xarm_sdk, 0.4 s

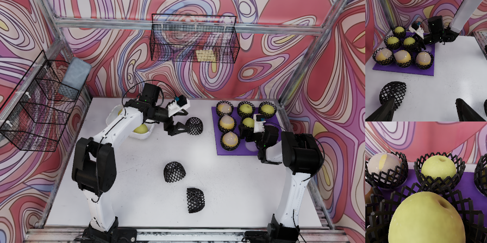R 525 -309 38, 92 21 -32, 20 -98 -7, 89. L 396 27 234, 9 -89 -45, -99 -11 2, 80. Camera -121 54 886, 62 -2 -78, 1 -100 3
right.set_servo_cartesian([525.4, -309.2, 38.5, -167.1, -70.8, -0.7])
right.set_gripper_position(791)
left.set_servo_cartesian([395.7, 27.1, 233.7, 178.0, -63.2, -81.7])
left.set_gripper_position(711)

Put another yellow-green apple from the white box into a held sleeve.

right.set_servo_cartesian([532.0, -313.7, 45.4, -169.5, -73.4, -0.3])
right.set_gripper_position(695)
left.set_servo_cartesian([395.5, 26.9, 233.7, 178.0, -63.2, -81.7])
left.set_gripper_position(719)
